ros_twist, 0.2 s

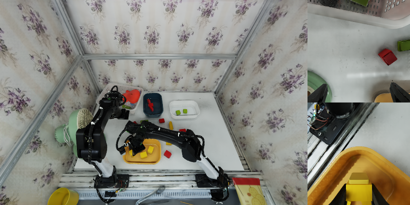R 146 186 85, -30 38 -87, 81 59 -3, 31. L 369 287 141, 26 -1 -97, -5 -100 0, 89. Camera -123 64 889, 64 -1 -77, -1 -100 1

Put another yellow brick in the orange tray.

right_twist: {linear: {x: 0.002, y: 0.002, z: -0.054}, angular: {x: 0.00, y: 0.00, z: -0.01}}
right_gripper: {position: 0.000}
left_twist: {linear: {x: 0.000, y: 0.000, z: 0.000}, angular: {x: 0.00, y: 0.00, z: 0.00}}
left_gripper: {position: 0.089}
